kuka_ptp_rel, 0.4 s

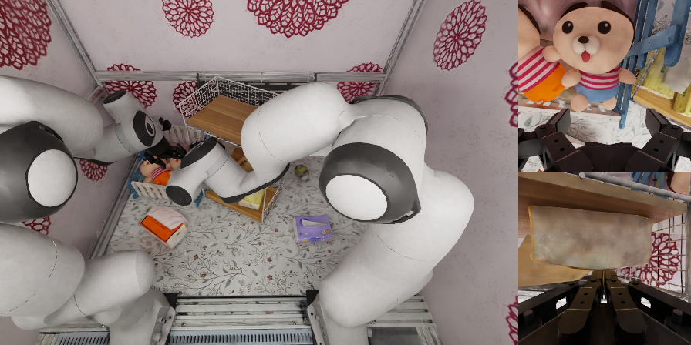R joints 23 8 33 -127 -100 120 -95, 495 106 310, 95 -10 -30, 10 99 -3, 2. L joints 16 -8 -18 -144 -24 140 -28, 473 264 208, 11 -22 -97, 0 -97 22, 85. Camera -140 -48 878, 65 -2 -76, -2 -100 1

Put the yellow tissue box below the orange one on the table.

R: PTP_REL {A1 0.75, A2 -5.97, A3 1.06, A4 -6.40, A5 2.76, A6 0.32, A7 1.95}
R: GRIP(0.4)
L: GRIP(84.9)
